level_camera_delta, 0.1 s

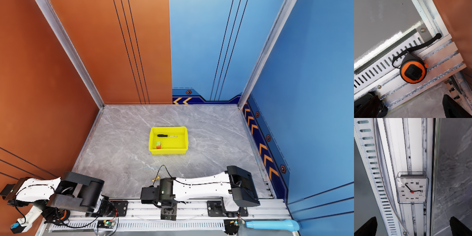R -30 784 131, 2 100 0, 6 0 100, 88. L -558 780 107, -11 98 -18, -84 1 54, 84. Camera 878, 0 76 65, 100 0 0

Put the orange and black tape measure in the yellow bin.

R500500500500500500501 L487526499501509504501
